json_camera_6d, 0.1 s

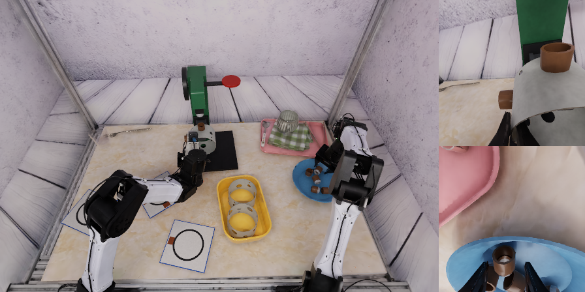R 415 89 1015, -12 57 81, 74 60 -31, 39. L -112 -3 962, -16 -64 75, 98 -1 21, 5. Camera 875, -2 -65 -76
{"right": {"position": [0.415, 0.089, 1.015], "rotation": [0.663, -0.563, 0.494, 0.738, 0.601, -0.307], "gripper": 0.039}, "left": {"position": [-0.112, -0.003, 0.962], "rotation": [0.126, -0.771, -0.624, 0.978, -0.007, 0.207], "gripper": 0.005}}

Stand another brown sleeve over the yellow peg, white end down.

{"right": {"position": [0.413, 0.097, 1.032], "rotation": [0.660, -0.568, 0.491, 0.741, 0.601, -0.300], "gripper": 0.040}, "left": {"position": [-0.113, -0.005, 0.958], "rotation": [0.122, -0.770, -0.626, 0.978, -0.014, 0.207], "gripper": 0.000}}
